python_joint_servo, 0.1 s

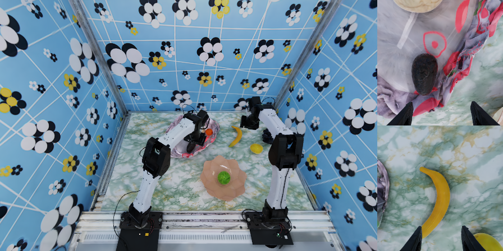R joints 3 123 112 -59 -1 13, 497 -283 123, 32 2 -95, -17 -98 -8, 47. L joints -35 127 117 -70 -2 -14, 388 35 110, 15 -7 -99, -37 -93 1, 70. Camera -123 72 888, 64 0 -77, 0 -100 -1
right.servo_j([0.045, 2.152, 1.949, -1.034, -0.020, 0.225])
right.gripper.move(0.047)
left.servo_j([-0.613, 2.217, 2.039, -1.215, -0.034, -0.239])
left.gripper.move(0.070)

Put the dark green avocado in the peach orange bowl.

right.gripper.move(0.048)
left.servo_j([-0.581, 2.257, 2.097, -1.258, -0.009, -0.194])
left.gripper.move(0.069)
